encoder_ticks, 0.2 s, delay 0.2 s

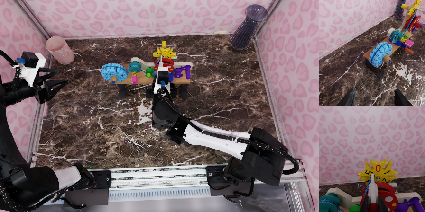R joints 59 93 56 44 63 -3, 346 -23 299, 100 -6 2, -6 -100 -5, 12. L joints 29 83 89 -73 60 63, 321 312 328, 59 -67 -46, -75 -66 1, 50. Camera 5 -2 879, 34 -1 -94, -4 -100 0
2723,3109,2684,2550,2765,2010,12,2383,2989,3065,1213,2729,2767,50

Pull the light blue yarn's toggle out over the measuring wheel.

2710,3079,2647,2521,2735,2013,0,2383,2989,3065,1213,2729,2767,50
